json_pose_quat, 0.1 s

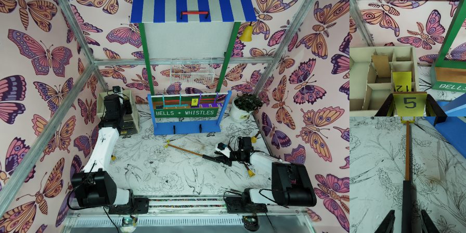R 251 -186 69, 28 76 -59, 94 -34 1, 30. L 456 343 328, 92 10 -38, 11 -99 0, 35. Camera -115 62 903, 63 0 -78, -1 -100 -1
{"right": {"position": [0.251, -0.186, 0.069], "rotation": [0.255, -0.729, -0.513, -0.373], "gripper": 0.030}, "left": {"position": [0.456, 0.343, 0.328], "rotation": [0.031, -0.830, -0.047, -0.555], "gripper": 0.035}}

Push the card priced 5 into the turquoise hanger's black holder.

{"right": {"rotation": [0.256, -0.730, -0.513, -0.373]}, "left": {"position": [0.448, 0.278, 0.350], "rotation": [0.033, -0.754, -0.065, -0.652], "gripper": 0.033}}
